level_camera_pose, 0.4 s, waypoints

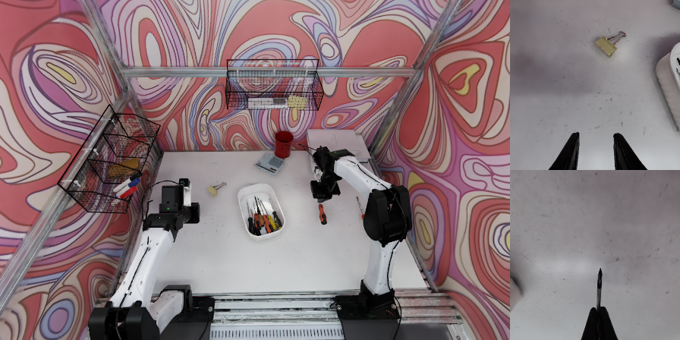R 263 796 502, -3 100 -3, 100 3 2, 2. L -233 733 422, 1 78 63, 100 -1 0, 30. Camera 898, 0 77 64, 100 0 0
R566699375497600497600503502002 L442683356501578563600499500030

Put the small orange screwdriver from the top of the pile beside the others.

R600707377500600496600500500000
